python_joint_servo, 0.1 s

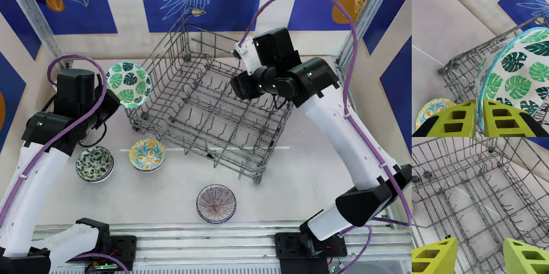R joints 32 87 104 -62 4 -4, 344 -108 350, 63 32 -71, 53 -84 9, 39. L joints -16 62 74 -50 -7 -50, 308 239 324, 78 -9 -62, 36 -75 56, 4. Camera -179 -4 938, 52 0 -86, -2 -100 -1
right.servo_j([0.559, 1.510, 1.811, -1.075, 0.061, -0.066])
right.gripper.move(0.039)
left.servo_j([-0.272, 1.085, 1.296, -0.881, -0.124, -0.879])
left.gripper.move(0.004)

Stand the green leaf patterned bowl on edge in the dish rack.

right.servo_j([0.598, 1.570, 1.920, -1.124, 0.024, -0.147])
right.gripper.move(0.038)
left.servo_j([-0.418, 1.054, 1.210, -0.680, -0.261, -0.847])
left.gripper.move(0.000)
